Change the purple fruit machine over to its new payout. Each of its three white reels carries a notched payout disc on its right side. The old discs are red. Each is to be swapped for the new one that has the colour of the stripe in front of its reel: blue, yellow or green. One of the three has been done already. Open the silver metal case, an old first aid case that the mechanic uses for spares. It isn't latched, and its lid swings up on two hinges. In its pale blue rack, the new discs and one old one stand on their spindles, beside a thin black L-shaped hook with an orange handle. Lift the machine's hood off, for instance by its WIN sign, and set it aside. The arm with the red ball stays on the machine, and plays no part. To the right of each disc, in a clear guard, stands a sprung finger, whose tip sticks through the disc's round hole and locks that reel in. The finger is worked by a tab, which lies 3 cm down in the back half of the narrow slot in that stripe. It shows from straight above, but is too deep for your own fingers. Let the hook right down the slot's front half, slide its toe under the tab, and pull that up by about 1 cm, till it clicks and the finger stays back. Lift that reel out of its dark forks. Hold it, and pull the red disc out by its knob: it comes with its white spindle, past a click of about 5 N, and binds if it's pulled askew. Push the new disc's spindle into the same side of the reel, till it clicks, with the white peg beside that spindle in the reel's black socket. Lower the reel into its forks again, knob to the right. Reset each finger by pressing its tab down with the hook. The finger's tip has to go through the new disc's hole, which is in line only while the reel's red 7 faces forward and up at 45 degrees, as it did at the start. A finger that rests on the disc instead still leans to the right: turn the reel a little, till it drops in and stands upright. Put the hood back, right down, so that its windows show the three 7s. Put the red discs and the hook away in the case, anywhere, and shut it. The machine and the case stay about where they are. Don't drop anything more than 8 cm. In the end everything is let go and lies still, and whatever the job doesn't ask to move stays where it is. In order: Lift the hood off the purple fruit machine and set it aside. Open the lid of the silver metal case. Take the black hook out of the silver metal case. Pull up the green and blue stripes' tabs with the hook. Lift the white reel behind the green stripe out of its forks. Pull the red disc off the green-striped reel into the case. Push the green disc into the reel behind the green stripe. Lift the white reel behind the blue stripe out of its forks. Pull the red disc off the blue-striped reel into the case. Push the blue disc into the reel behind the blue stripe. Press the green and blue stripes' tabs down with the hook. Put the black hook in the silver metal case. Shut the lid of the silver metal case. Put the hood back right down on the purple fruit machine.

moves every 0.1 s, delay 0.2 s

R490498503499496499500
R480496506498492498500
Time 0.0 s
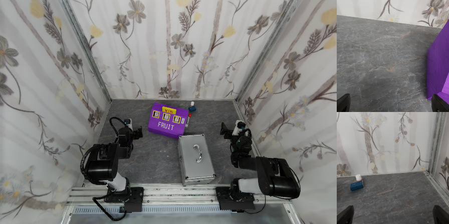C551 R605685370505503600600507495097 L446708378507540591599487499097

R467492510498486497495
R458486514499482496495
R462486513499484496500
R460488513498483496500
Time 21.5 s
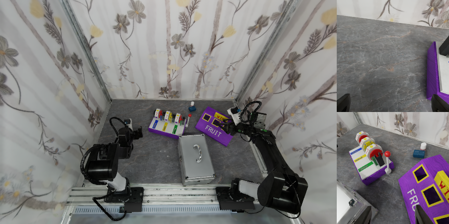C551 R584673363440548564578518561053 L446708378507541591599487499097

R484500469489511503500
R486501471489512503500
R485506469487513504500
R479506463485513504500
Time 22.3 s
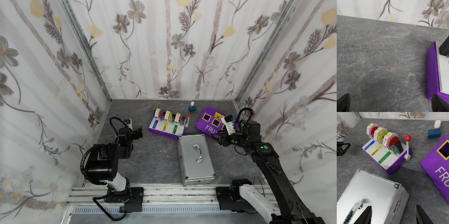C551 R569670341446558561584532543053 L446708378507541591599487499097

R491503474491515503500
R494504477490517503500
R492503476491519504500
R487502472490518504500
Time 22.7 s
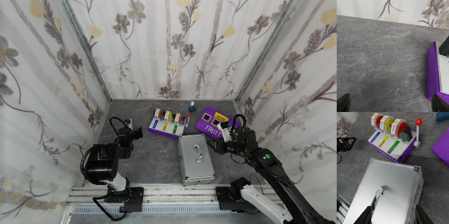C551 R562670329448563558585539535053 L446708378507541591599487499097

R493496480494518505500
R498495489496521505500
R498495494497520505500
R495496493497517505500
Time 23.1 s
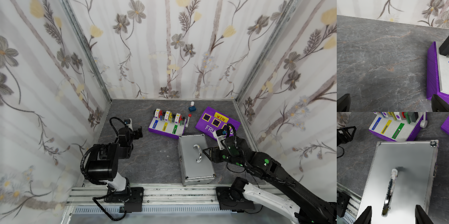C551 R555673319451569553587543524053 L446708378507541591599487499097

R495496496498516505500
R498495500500514505500
R499495505502512505500
R500496509502509504500
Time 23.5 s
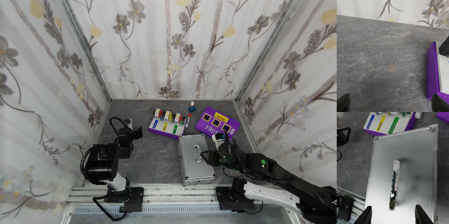C551 R552675314455572553588545515053 L446708378507541591599487499097

R498498510503507504500
R496499510503505504500
R494500510503504504500
R494502510503504503500
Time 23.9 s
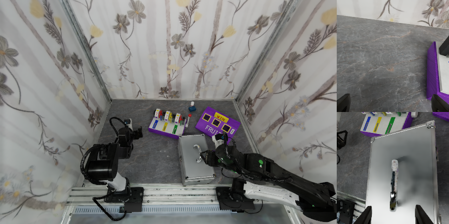C551 R551675315456572554588546510053 L446708378507541591599487499097

R495502509503504503500
R496500507503503503500
R498498506503503504500
R498497506503503504500
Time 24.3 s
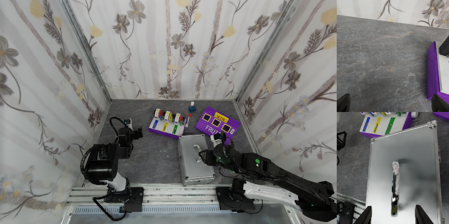C551 R550676316457572555588546509053 L446708378507541591599487499097

R499497505503503503500
R499497505503503503500
R499497504503503503500
R500497503503502502500
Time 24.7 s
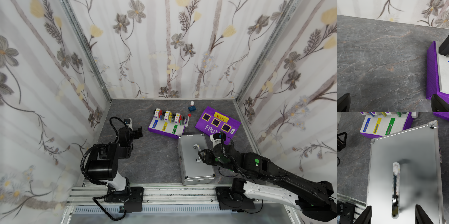C551 R550676316457571555588546509053 L446708378507541591599487499097

R500498502
R500498502
hold
hold
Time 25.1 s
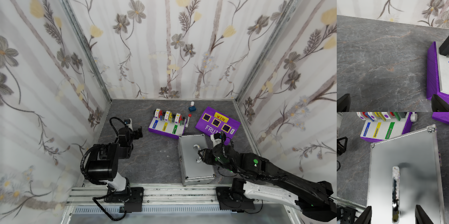C551 R550676318457570558588547508053 L446708378507541591599487499097

hold
hold
R498507503500500500495
R496512505501500500495
R496514506501500500494
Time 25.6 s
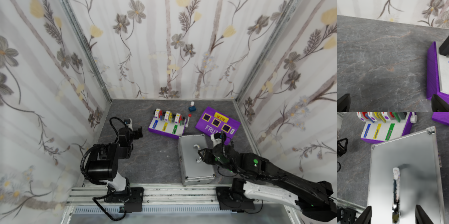C551 R550676318457569558588548507051 L446708378507541591599487499097

R495511507501500501493
R494506508502500502494
R493505507
R494503505
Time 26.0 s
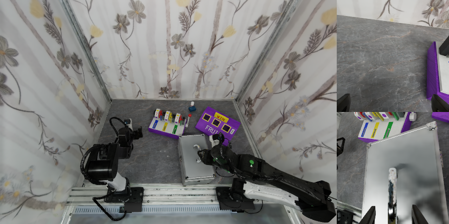C551 R549681320458569559587548506042 L446708378507541591599487499097

R495504505501498500495
R494506506500498499495
R494508505
R493508504499497499500
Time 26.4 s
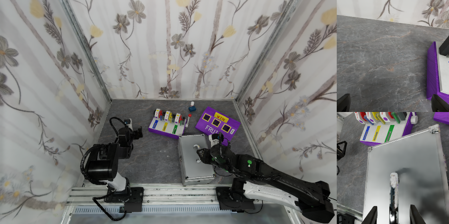C551 R548681321457567561587549507039 L446708378507541591599487499097

R495506502499497500495
R496503501500497500495
R496502499500497500493
R496502499499497499493
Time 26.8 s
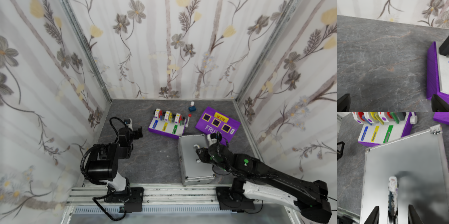C551 R547683323458567561587549506034 L446708378507541591599487499097

R497503499499497499493
R498502499499497499493
R498502498499497500493
R499501499499498500493
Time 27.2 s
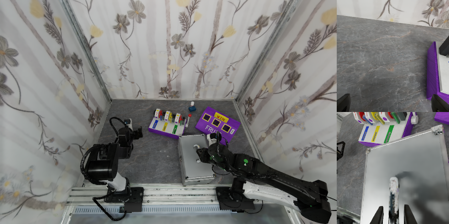C551 R547683323457567560587549507023 L446708378507541591599487499097

R499501499500499500493
R500501500500500500493
R500500500500500500493
R500500500500500500495
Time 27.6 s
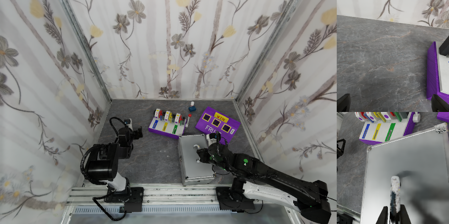C551 R546683323456568559587549508013 L446708378507541591599487499097

R500500500500500500495
R500500500500500500495
R500500500500500500495
R500500500500500500506
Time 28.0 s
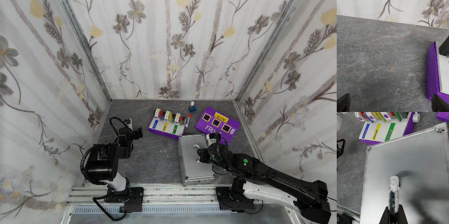C551 R546683323456568559587549508010 L446708378507541591599487499097

hold
hold
hold
R501496500500500501500
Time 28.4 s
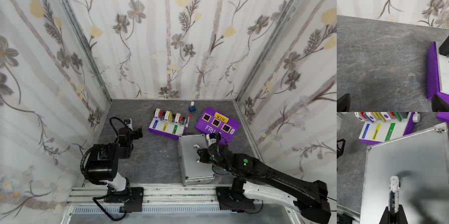C551 R546683323456568559587549508010 L446708378507541591599487499097

R503493500500500502500
R506490500500500503500
R508488500499500504500
R512484501500500505500
R515481501500500505500
R518480501501501505500
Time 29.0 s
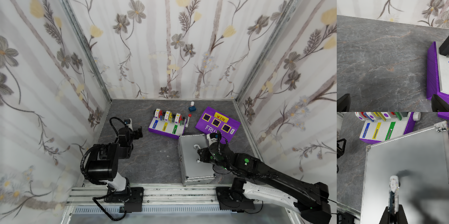C551 R547683323454568557585552508010 L446708378507541591599487499097

R520480501501501505500
R521480501501501505500
R522481501502501504500
R522483501502500504500
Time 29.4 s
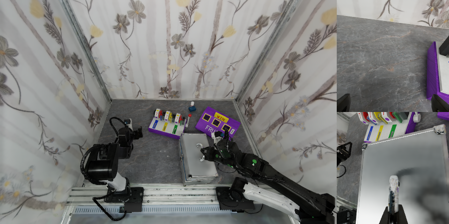C551 R552679323449565557581558507010 L446708378507541591599487499097

R521484500502500504500
R521486500502499504500
R520486499502499504500
R519489499501498504500
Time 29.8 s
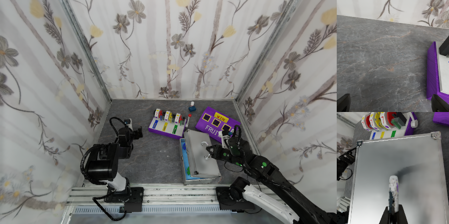C551 R558676324446561558578563506010 L446708378507541591599487499097

R520491499501498504500
R520493498502498504500
R519494497502498504500
R517497496501497504500
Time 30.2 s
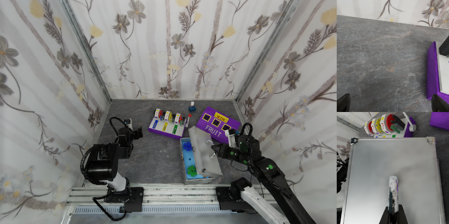C551 R564674325443557559573568505010 L446708378507541591599487499097

R515499496501496504500
R514501496501496504500
R512502496500495505500
R511504496500494505500
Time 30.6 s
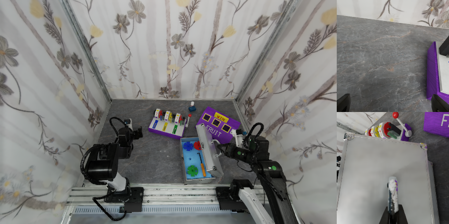C551 R573674325442554561570571504010 L446708378507541591599487499097

R510506497500494505500
R509507496500494505500
R507508495499495505500
R505508494498495505500
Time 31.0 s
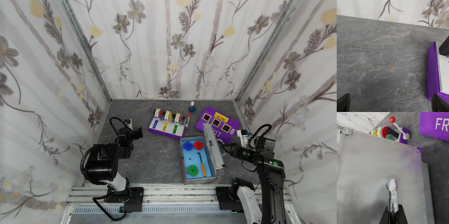C551 R578676327439550561567574505010 L446708378507541591599487499097

R502508493498495505500
R498506493498495505500
R497505492498495505500
R497505492497496506500
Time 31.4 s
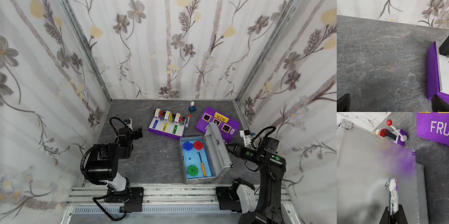C551 R583678328438549561565575506009 L446708378507541591599487499097

R495504491497497507500
R494504491497496508500
R494504491496497509500
R492503491496497509500
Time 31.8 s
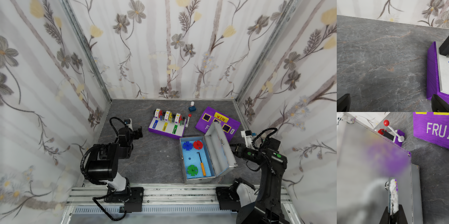C551 R585679328438549561566575507009 L446708378507541591599487499097

R490501490497497509500
R489499491497497508500
R489499491497497508500
R488499491496497508500
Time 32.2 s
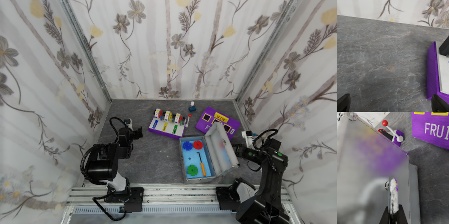C551 R586681328437548561566575508009 L446708378507541591599487499097

R489498491496498507500
R490499491496498507500
R490499492496499506500
R491499493497499506500
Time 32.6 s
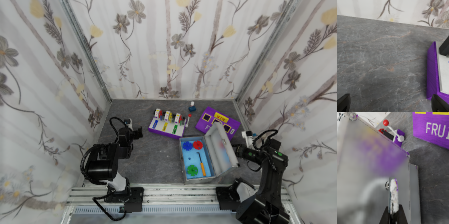C551 R586681328436548561565576508009 L446708378507541591599487499097

R494498495497500504500
R496499497497500503500
R498499498
hold
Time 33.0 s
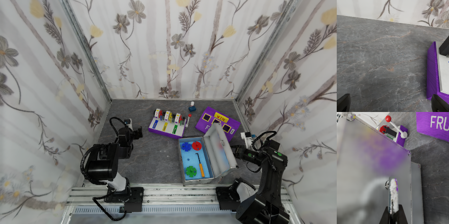C551 R584681326433546559561579507009 L446708378507541591599487499097

hold
hold
hold
R501499501500500500526
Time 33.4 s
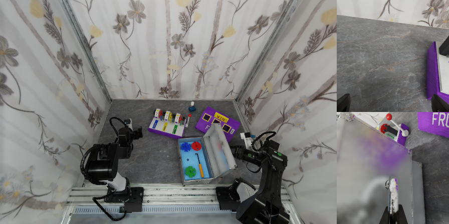C551 R583681326433546558560580507009 L446708378507541591599487499097

R501499501500500500526
R503499503501501499516
R504499504503501497500
R504498505503501497500
